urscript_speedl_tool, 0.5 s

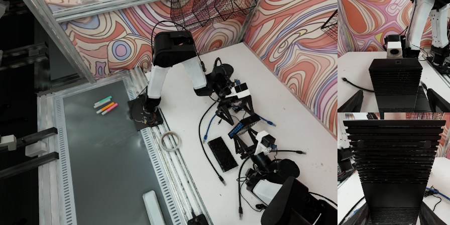R 292 594 225, -39 2 92, 92 3 39, 67. L 279 538 265, 39 0 -92, -92 -1 -39, 91. Camera 710, 0 88 47, 100 0 0

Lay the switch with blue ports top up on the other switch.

speedl(in_tool([0.000, 0.000, 0.000, 0.00, 0.00, 0.00]), a=5) # right
rq_move(102) # right
speedl(in_tool([-0.011, 0.013, 0.029, -0.05, -0.01, -0.02]), a=5) # left
rq_move(0) # left
